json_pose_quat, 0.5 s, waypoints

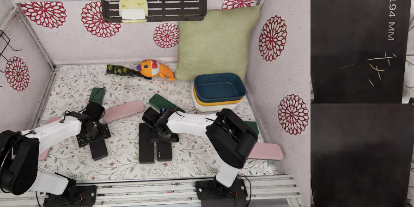R 231 -84 21, 21 -2 -98, -2 -100 1, 78. L 242 231 24, 19 5 -98, 32 -95 1, 92. Camera -139 -30 838, 57 -2 -82, -4 -100 0
{"right": {"position": [0.231, -0.084, 0.021], "rotation": [0.008, 0.994, -0.009, 0.106], "gripper": 0.078}, "left": {"position": [0.242, 0.231, 0.024], "rotation": [0.010, -0.982, -0.161, -0.100], "gripper": 0.092}}

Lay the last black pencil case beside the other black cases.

{"right": {"position": [0.239, -0.084, 0.081], "rotation": [-0.011, 0.994, 0.051, 0.091]}, "left": {"position": [0.245, 0.232, 0.018], "rotation": [0.016, -0.981, -0.166, -0.100], "gripper": 0.029}}
